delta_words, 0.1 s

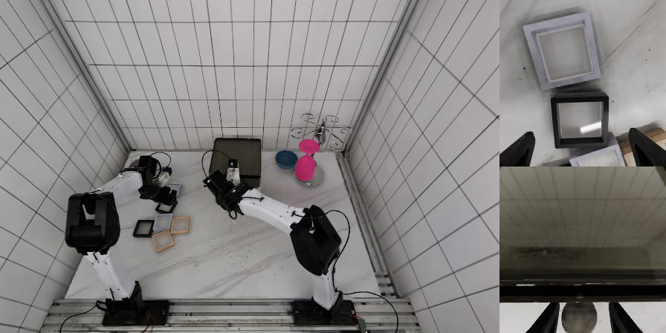R -55 730 518, 5 65 76, 100 -3 -5, 50. L -364 842 534, 8 97 24, 96 -1 -28, 91. Camera 902, 0 76 65, 100 0 0

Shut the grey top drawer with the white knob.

R left 4 up 5 away 6 tipaway 1 ccw 1 tipleft 2 L right 0 open 1
